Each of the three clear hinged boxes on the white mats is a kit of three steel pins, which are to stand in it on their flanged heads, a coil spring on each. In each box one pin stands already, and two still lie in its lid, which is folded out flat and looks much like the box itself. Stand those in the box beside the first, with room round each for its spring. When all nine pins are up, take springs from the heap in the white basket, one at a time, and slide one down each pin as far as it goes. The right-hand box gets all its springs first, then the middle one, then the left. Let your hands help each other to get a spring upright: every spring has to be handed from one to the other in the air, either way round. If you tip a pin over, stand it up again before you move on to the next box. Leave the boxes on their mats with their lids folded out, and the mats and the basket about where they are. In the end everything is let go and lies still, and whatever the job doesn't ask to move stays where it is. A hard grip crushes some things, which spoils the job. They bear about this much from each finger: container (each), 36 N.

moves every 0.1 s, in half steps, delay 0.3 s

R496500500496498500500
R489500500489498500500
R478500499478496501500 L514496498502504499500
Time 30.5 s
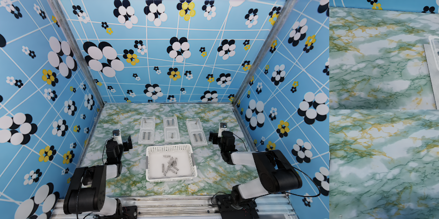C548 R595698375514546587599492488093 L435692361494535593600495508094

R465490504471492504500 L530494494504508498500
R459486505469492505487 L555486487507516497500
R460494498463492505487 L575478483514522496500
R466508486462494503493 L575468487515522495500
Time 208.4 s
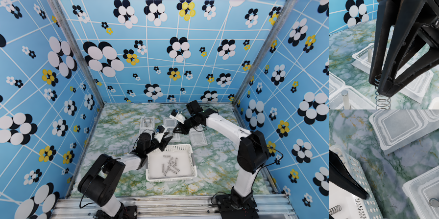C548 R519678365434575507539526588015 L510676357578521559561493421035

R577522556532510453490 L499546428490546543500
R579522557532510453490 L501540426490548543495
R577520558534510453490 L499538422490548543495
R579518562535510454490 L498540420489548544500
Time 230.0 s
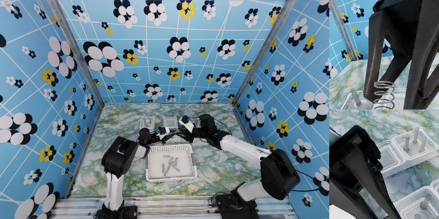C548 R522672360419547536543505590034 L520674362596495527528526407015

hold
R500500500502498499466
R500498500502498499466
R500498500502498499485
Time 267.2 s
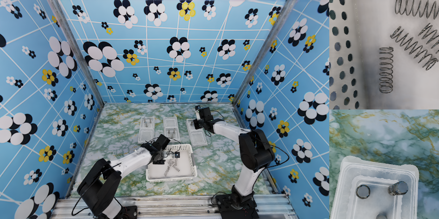C548 R564697396497576565598488519016 L502701337520592534499535406025

R501512502497510508490
R502514504498508505490
R502514504497506503490
R502512506
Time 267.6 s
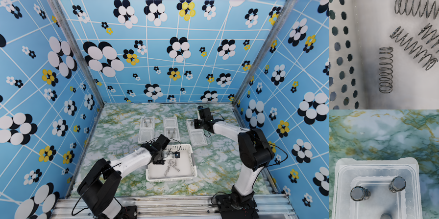C548 R564700395497578562600498508016 L502701337520592534499535406025

R502514506
R502512506498504501490
R502514506
R502514504
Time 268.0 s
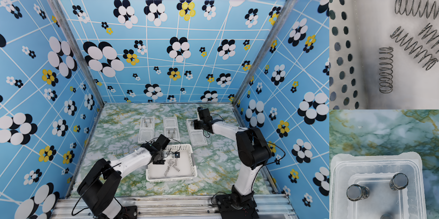C548 R564703395497579561600498507016 L502701337520592534499535406025

R502514506
R502512506498504501490
R502508506
R502502504
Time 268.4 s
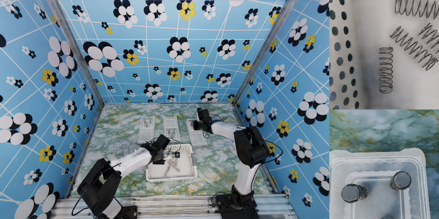C548 R564706396497580560600498507016 L502701337520592534499535406025

R502498504
R502498504
R502498504
R502498504
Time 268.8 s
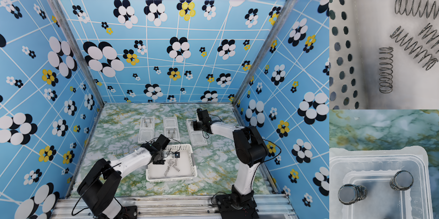C548 R564707396497580559600498507016 L502701337520592534499535406025

R502498504
R502498504
R502498504
hold
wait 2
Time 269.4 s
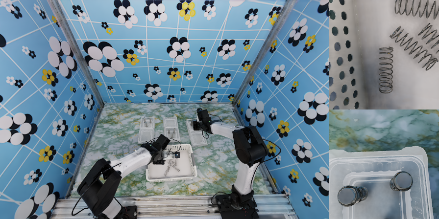C548 R564707396497580559600499506016 L502701337520592534499535406025

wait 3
R502498499502500499514 L507508506
R500498500500500500505 L516518513
R500496500500500500509 L522536521
R498496501 L528544529
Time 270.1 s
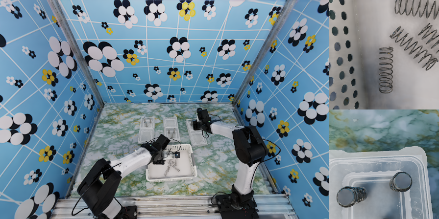C548 R564707396498581559600499506016 L502702337520592534499535406025

R497474503507500501500 L525536533504498494500
R496454506512500503500 L522524530508498492500
R494424507518500507500 L517508525508498492500
R492396508526498509500 L512506517505498496500
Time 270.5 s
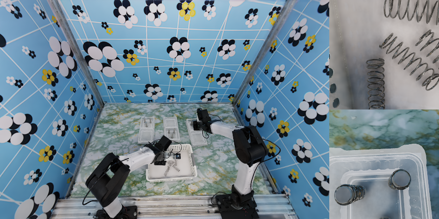C548 R564707396498581558600498505025 L503710338518593531498532405025

R492386508526498510500 L505506511
R482392488521498508500 L501502508
R474408470513498505500 L501500508
R478434470506500504500 L501500506
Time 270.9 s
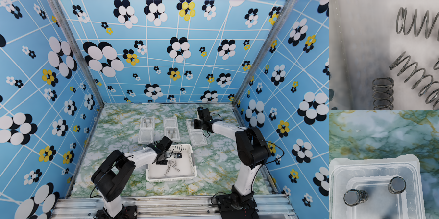C548 R564700397497578563600500505025 L506713341520592533498534406025

R470454456498498501500 L501500506
R471472454493500499500 L500500504
R471476449490500498500 L500500504
R474470455493500499500
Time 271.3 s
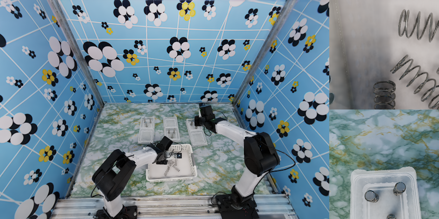C548 R562688394495574567600502505025 L506713341520592534499534406025

R480466463496500500500
R486466473
R486468478
R487470480501500502500
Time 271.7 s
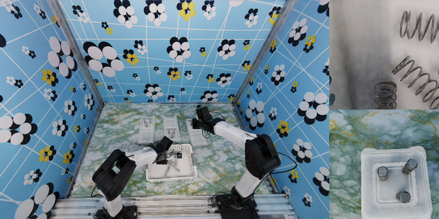C548 R558689387497579561600499506025 L506713342520592534499535406025

R485470480
R485470480501500502500
R483468481
R484468483503500503500
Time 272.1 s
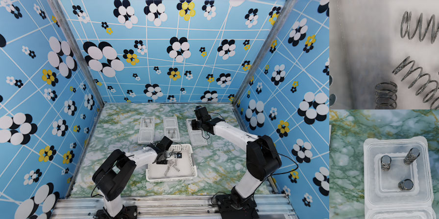C548 R557689384498581559600498505025 L506713342520592534499535406025

R486468488
R491468495506500504500
R493468499506500504500
R493466499508498503500
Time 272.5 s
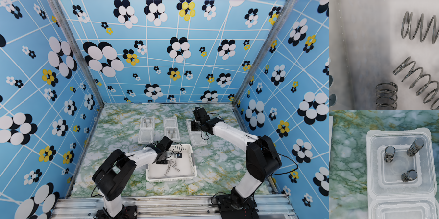C548 R556689382499582557600498505025 L506713342520592534499535406025

R491468500508498503500
R493472499508498503500
R493482499
R498494501
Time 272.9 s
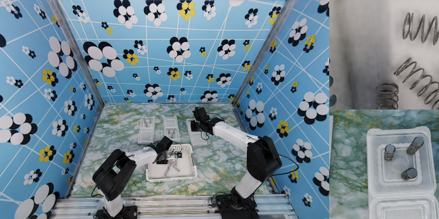C548 R556687381499582558600498505025 L506713342520592534499535406025

hold
hold
hold
L499500498500500500475
